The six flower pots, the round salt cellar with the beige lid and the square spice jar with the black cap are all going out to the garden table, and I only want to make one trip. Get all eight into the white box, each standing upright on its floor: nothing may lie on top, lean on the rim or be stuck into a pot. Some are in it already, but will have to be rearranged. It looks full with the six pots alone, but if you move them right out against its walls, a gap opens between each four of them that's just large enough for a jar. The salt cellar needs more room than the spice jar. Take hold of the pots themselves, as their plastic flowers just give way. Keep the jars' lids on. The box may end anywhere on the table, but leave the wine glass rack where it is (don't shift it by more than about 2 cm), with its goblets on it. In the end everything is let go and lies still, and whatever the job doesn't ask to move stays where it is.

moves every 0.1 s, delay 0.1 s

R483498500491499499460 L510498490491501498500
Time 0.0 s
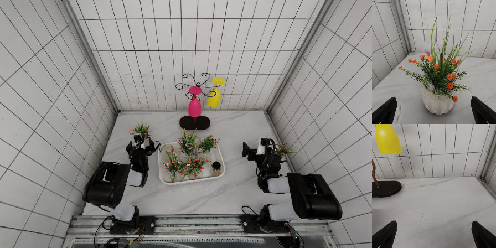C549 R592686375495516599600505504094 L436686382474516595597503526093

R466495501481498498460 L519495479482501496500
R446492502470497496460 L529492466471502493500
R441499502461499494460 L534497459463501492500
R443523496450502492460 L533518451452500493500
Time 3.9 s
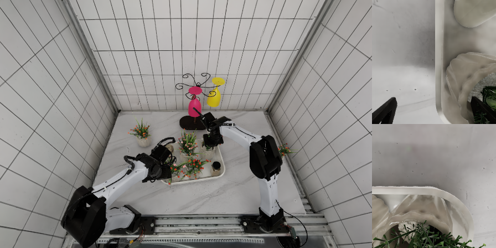C549 R537703382496598517599502513000 L464701336498597522599498515093

R508500507 L490507489496501503500
R508500507 L490507489496501503500
R503496500 L496501495496501503500
R498491494 L501495502496501503500
R495473492 L502478503496501503500
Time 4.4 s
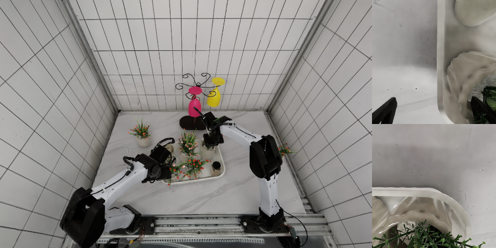C549 R537703382496598517599502513000 L464701336498598521599499515093

R493455492 L503461505
R475455490503501499500 L500467501
R460467485503501499500 L498482498
R448488476 L495498494
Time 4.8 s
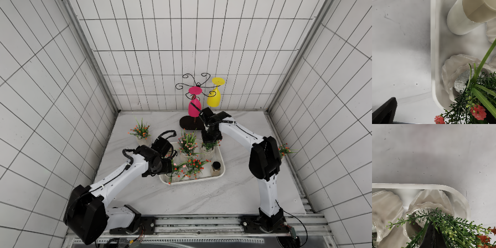C549 R531692382494598521599503514000 L465692339497598520599500515093

R445504472496502496500 L497500496
R450514476496504496500
R456515480497505496500
R475523487499505497500
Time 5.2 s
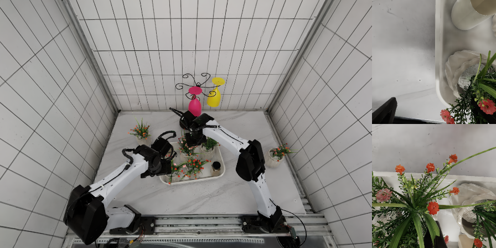C549 R508692375494598519598503518000 L464692337495598518599502515093

R491532493500505497500
R510532501500505497500
R517525511501504498500
R520510519503503500500
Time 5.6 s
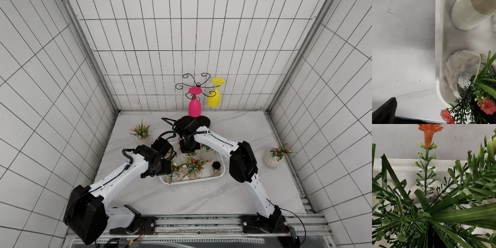C549 R505702371498599516599500516000 L464692337495598518599502515093

R522500523504502501500
R522496520504501501500
R520494516503500500500
R517491513503499500500
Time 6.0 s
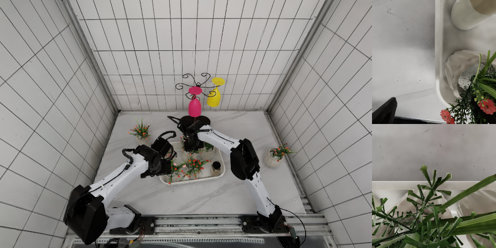C549 R511705377497599517599501513000 L464692337495598518599502514093

R517491512
R514492509
R511492506
R512492506
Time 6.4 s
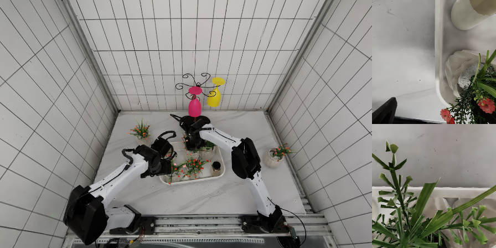C549 R512705378497599516599501514000 L464692337496598518599502514093

R511492506
R506488500503501499500
R501484495503501499500
R499467492503501499500
R497449492503501500500
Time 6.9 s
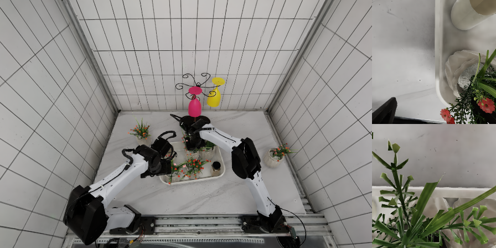C549 R512705378497599516599501515000 L464692337496598518599502514093

R498448475503502500500
R497460456503502500500
R500481434
R498491429
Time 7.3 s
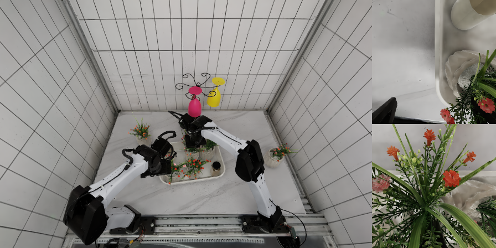C549 R511693371497598519599501514000 L464692337496598518599502514093

R496497436
R496496463503503502500
R496494485504504503500
R497493500504504503500
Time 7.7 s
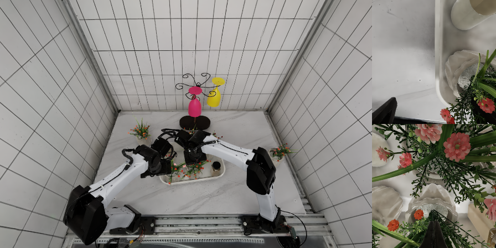C549 R510694351499599516599498517000 L464692337496598518599502514093

R501494502503503502500
R503494500502503501500
R503494500502502500500
R503494500
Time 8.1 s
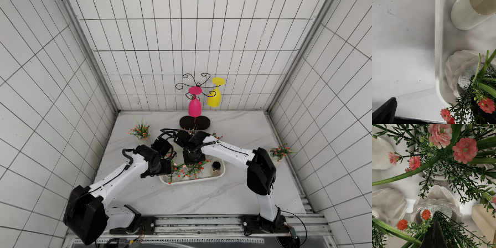C549 R509694352497598518599500515000 L464692337496598518599502514093

R502495500
R501497499
hold
hold
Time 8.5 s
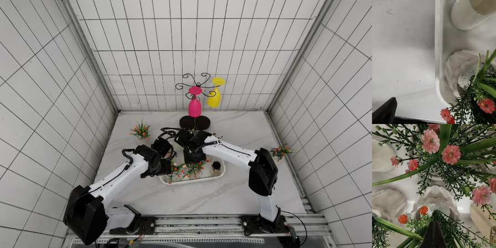C549 R510692352497598520599500513000 L464692337496598518599502514093

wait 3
R501510492 L493494500501500500494
R501519484 L486488501501500500494
R501529485 L482483503
R496531491 L481482504
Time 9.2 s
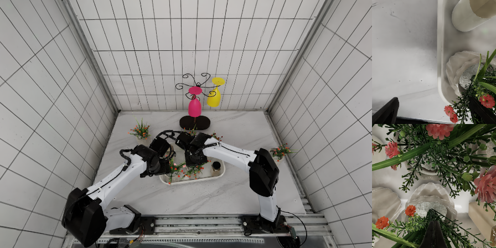C549 R512697349501598518599497513000 L462690338496598520599501515088

R498521497503500504500 L484484505
R504511499503500505500 L487487505498503500500
R509501497503500505500 L490489506497503500500
R513497495502500504500 L492490508497503499500
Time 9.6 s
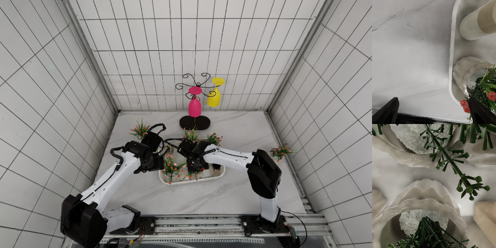C549 R515704345500598518599498513000 L456683341495598521599502516088

R512498494 L495493509496503499500
R511501496 L497495510496502499500
R510502496 L500497512496502498500
R511503495 L501498513497502498500
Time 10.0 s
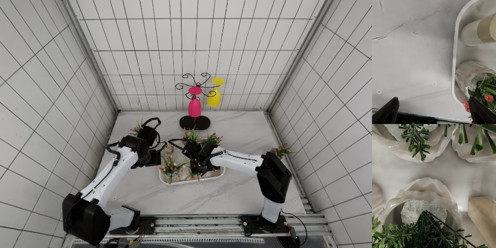C549 R518703344497598520599500513000 L454680344494598521599503515088

R509504495 L503499515497503498500
R507504496 L505500515498504498500
R504504498 L508500517499506498500
R504504498 L509501518499508498500
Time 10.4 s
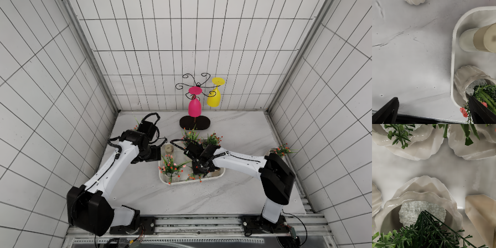C549 R520703343496598521599501512000 L454678349495598520599503513088

R497499502 L512502520500509498500
R490495506 L513503522501510497500
R489474506 L516505522502511497500
R491458505 L519505523502512497500
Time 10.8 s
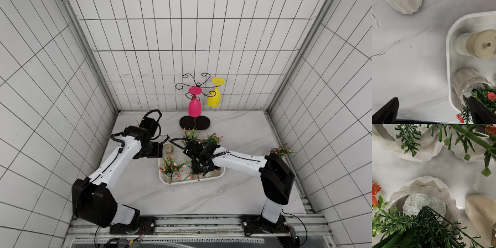C549 R518700344496598521599501512000 L456678354496598521600503505088

R506449502499498498500 L522506524503513497500
R521448499499497498500 L524506525503514497500
R552466496500495497500 L528508523503515497500
R572477496503493498500 L530508523503515497500
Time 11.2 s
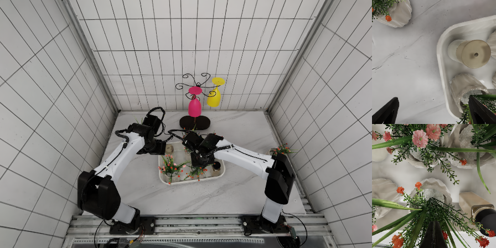C549 R520686346496598522599501513000 L460680359498597523600503494088

R584490496505490500500 L532509522503515496500
R581496499506488500500 L533510521504515496500
R562499503506487501500 L535511520504516496500
R545498506506486503500 L537512519504516496500
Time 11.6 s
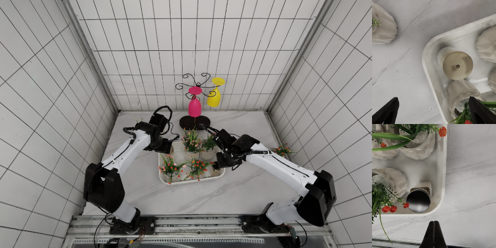C549 R550682343498597525599498514000 L467682364502597525598504481088

R519499506504487503500 L529510515503512496500
R502500505502489503500 L520506511502507497500
R491500505501491503500 L512503508502504497500
R490501504501494503500 L510502506501503497500
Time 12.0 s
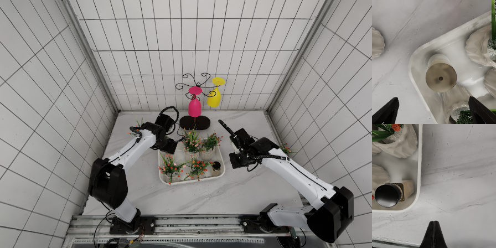C549 R561681343496596528598498521000 L473684367505596527596503471088

R491501504501495503500 L509503505500502497500
R491501504500496503500 L509503505500502497500
R493500503500497502500 L508503504500502497500
R495501502 L506502503
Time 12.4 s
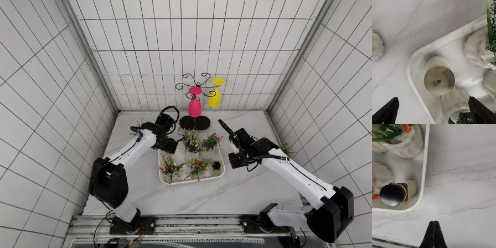C549 R559681344493596528597500525000 L474685368507596528595502469088

R497500502 L503501501
R498500502
hold
R499498501
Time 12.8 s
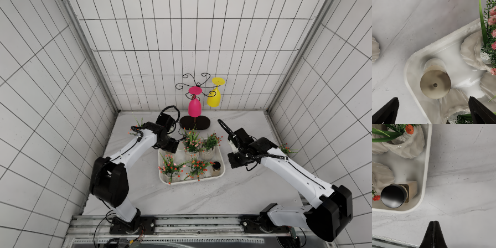C549 R559682344493596528597500525000 L475685369509596528595501468088

R499498501
R499498501
R499498501
R499498501
R499498500
hold
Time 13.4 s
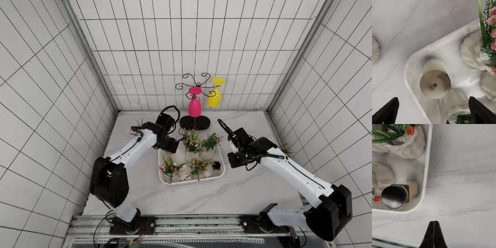C549 R559682344493596528597500525000 L475685369509596528595501468088

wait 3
L501510502499499501495
L503518504500499501495
L504526506500499501490
L505529506500500500490
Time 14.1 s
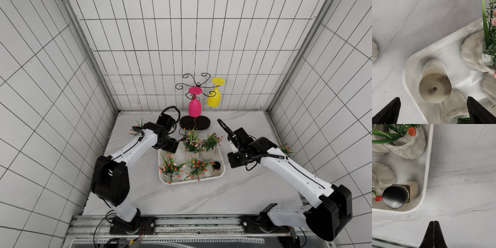C549 R558681344493596528597500526000 L476688369508596527595501468081

L504525507501500500490
L504521507502499499490
L503511505502499499490
L502503504502499499490
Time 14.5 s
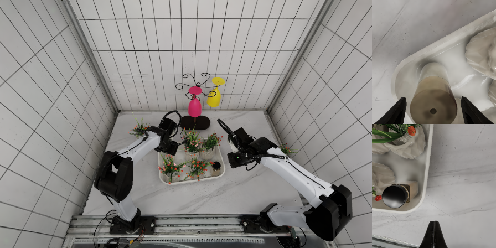C549 R559681344493596528597500526000 L477696370508596526595501468064

L501500503501499500490
L501500501501499500490
L501500501501499500490
L500500501501499500490
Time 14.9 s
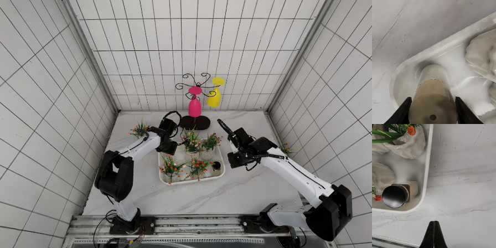C549 R559681344493596528597500526000 L477696371509596527595501468051

L503490498500500500490
L506480496500501500490
L515480490500503500495
L522482487502504499495
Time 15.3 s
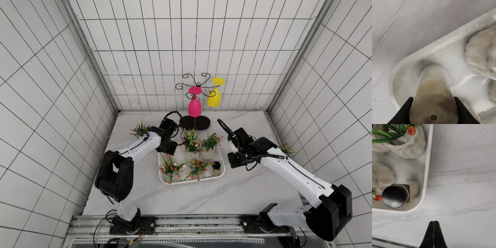C549 R559681344493596528597500526000 L478695369508597525594501466048

L526487485503505499495
L526488484503505498505
L523488484503504498500
L522489484503504499500
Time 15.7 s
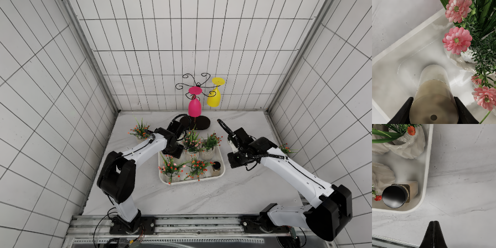C549 R559681344493596528597500526000 L488695363510597523591500458048

L522489483504503499500
L522489483504503499500
L513489490504501499500
L504487498504499498500
